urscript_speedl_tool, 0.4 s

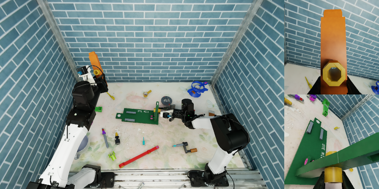R 123 777 505, -87 30 39, 7 -71 70, 26. L -204 476 507, 5 5 100, 94 -34 -3, 38. Camera 903, 1 77 64, 100 -1 0

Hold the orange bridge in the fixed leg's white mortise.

speedl(in_tool([-0.004, -0.017, -0.046, -0.06, -0.05, 0.03]), a=5) # right
rq_move(227) # right
speedl(in_tool([0.000, 0.000, 0.000, 0.00, 0.00, 0.00]), a=5) # left
rq_move(190) # left
